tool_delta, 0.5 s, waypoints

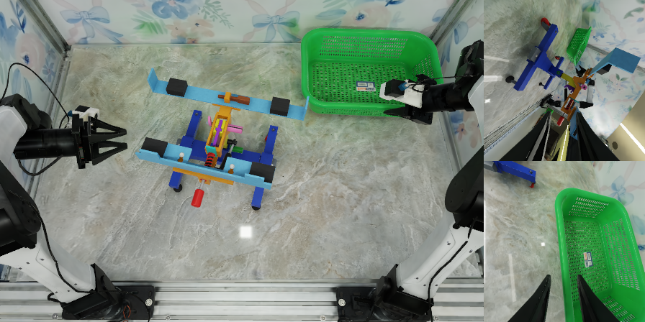R 356 703 449, -53 76 37, 16 -34 93, 39. L -271 651 330, 93 30 22, 19 -89 42, 38. Camera 844, -1 92 39, 100 1 0

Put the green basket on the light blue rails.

R493505503508506493501 L500500500500500500501
